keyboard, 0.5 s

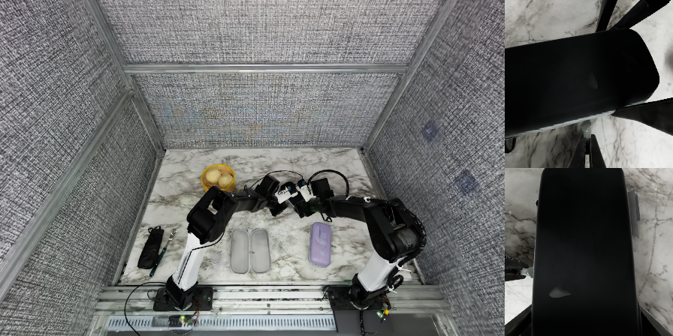R 226 875 495, -28 84 47, 87 1 50, 82. L 145 880 495, 67 71 22, 33 -2 -94, 4. Camera 905, 0 77 63, 100 1 0

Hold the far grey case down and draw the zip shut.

R> a8 w25 q19 x10 L> a38 r1 w47 q2 x4
